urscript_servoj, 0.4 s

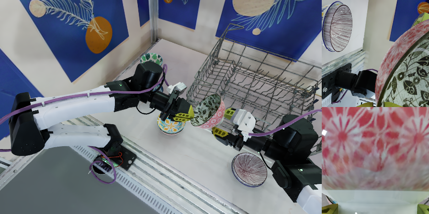R joints 37 64 38 8 -43 -32, 204 -11 241, 15 96 -22, 94 -7 34, 45. L joints -27 49 33 -9 49 -75, 182 71 231, 19 -94 -29, 16 -26 95, 4. Camera -119 -10 707, 48 31 -82, 54 -84 -1
servoj([0.6454, 1.1110, 0.6552, 0.1478, -0.7514, -0.5560]) # right
rq_move(130) # right
servoj([-0.4655, 0.8553, 0.5820, -0.1642, 0.8531, -1.3128]) # left
rq_move(244) # left

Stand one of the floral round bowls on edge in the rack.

servoj([0.6455, 1.1089, 0.6542, 0.1434, -0.7598, -0.5597]) # right
rq_move(255) # right
servoj([-0.4678, 0.8511, 0.5814, -0.1612, 0.8431, -1.3199]) # left
rq_move(188) # left
